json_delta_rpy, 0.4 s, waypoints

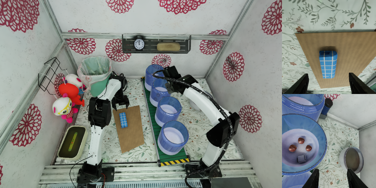R 440 -167 275, 67 -26 -70, 13 -88 45, 45. L 398 181 84, -21 -5 -98, 19 -98 1, 69. Camera -113 80 888, 62 -4 -78, -4 -100 2

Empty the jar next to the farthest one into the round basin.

{"right": {"position": {"x": 64.1, "y": 10.8, "z": -21.0}, "rotation": {"roll": 0.5, "pitch": 0.8, "yaw": 1.8}}, "left": {"rotation": {"roll": 0.0, "pitch": 0.1, "yaw": 0.0}, "grip": 0.76}}
